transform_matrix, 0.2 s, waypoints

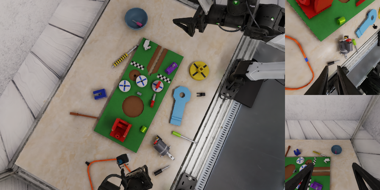R 360 -308 316, 91 -1 -42, -1 -100 0, 93. L 224 252 128, -9 -42 -90, -51 -76 40, 20. Camera 318 72 845, 6 -12 -99, -89 -46 0
right matrix: 0.417 -0.009 0.909 0.360 0.000 -1.000 -0.010 -0.308 0.909 0.005 -0.417 0.316; gripper: 0.093
left matrix: 0.855 -0.512 -0.086 0.224 -0.497 -0.759 -0.422 0.252 0.151 0.403 -0.903 0.128; gripper: 0.020

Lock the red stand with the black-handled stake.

right matrix: 0.417 -0.009 0.909 0.360 0.003 -1.000 -0.011 -0.308 0.909 0.007 -0.417 0.316
left matrix: 0.981 -0.154 -0.117 0.192 -0.188 -0.902 -0.389 0.265 -0.046 0.403 -0.914 0.130; gripper: 0.025
